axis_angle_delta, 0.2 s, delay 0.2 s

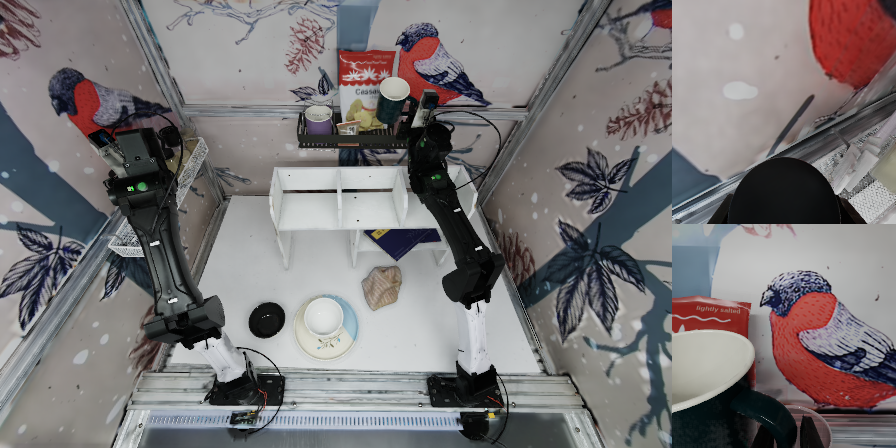R 614 -153 511, 95 0 33, 0 -100 0, 14. L 352 545 459, 45 79 -41, 87 -50 -2, 52. Camera -115 60 889, 63 0 -78, 1 -100 0

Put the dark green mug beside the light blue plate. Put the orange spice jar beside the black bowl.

right position: 1.1 0.4 -1.9; rotation: -0.37 0.93 0.02 2.7; gripper: 0.0
left position: -0.1 -0.1 0.2; rotation: -0.17 -0.90 -0.40 0.5; gripper: 4.1
